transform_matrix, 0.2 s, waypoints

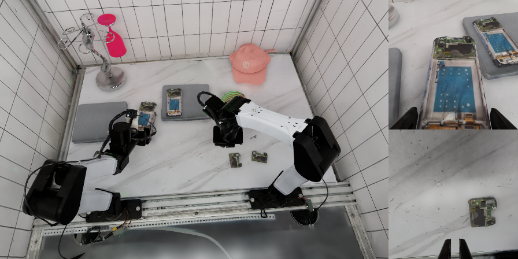R 197 -130 94, -2 0 -100, -15 -99 0, 7. L 321 208 70, 83 -21 -51, -25 -97 0, 73. Camera -161 7 901, 47 -2 -88, -8 -100 -1
right matrix: 0.988 -0.153 -0.018 0.197 -0.153 -0.988 -0.002 -0.130 -0.018 0.005 -1.000 0.094; gripper: 0.007
left matrix: 0.498 -0.248 0.831 0.321 -0.124 -0.969 -0.215 0.208 0.858 0.004 -0.513 0.070; gripper: 0.073

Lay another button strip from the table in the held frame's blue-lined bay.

right matrix: 0.993 -0.116 -0.007 0.198 -0.116 -0.993 -0.016 -0.139 -0.005 0.017 -1.000 0.088
left matrix: 0.478 -0.264 0.838 0.339 -0.119 -0.965 -0.236 0.228 0.870 0.013 -0.492 0.075; gripper: 0.032
